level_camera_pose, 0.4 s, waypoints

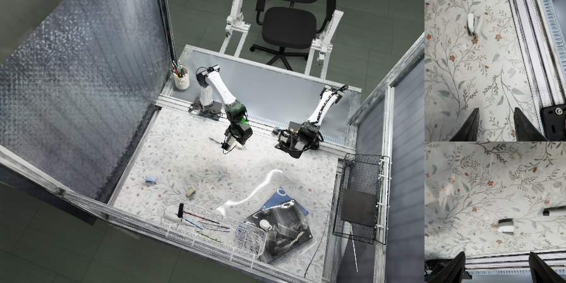R 137 1290 650, 12 99 -12, -79 17 59, 75. L 362 1323 649, -50 82 28, 48 0 88, 37. Camera 1448, 0 89 45, 100 0 0
R534823413512599488421517559075 L591831412450582528548500588037

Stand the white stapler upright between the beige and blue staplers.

R542846424521595522427501568075 L590831412450582528548500588038
